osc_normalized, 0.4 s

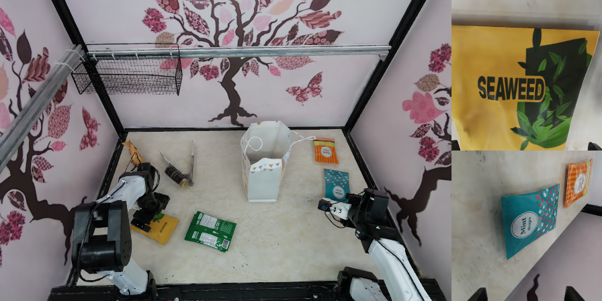R 264 -376 113, 72 -20 -66, 64 -17 75, 59. L 258 318 44, -3 0 -100, 91 -41 -3, 93. Camera -129 63 884, 64 -1 -76, -2 -100 0

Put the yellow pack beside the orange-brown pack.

[0.000, 0.000, 0.000, 0.000, 0.000, 0.000, -0.28, -0.005, 0.008, -0.007, -0.001, 0.007, -0.001, -1.00]
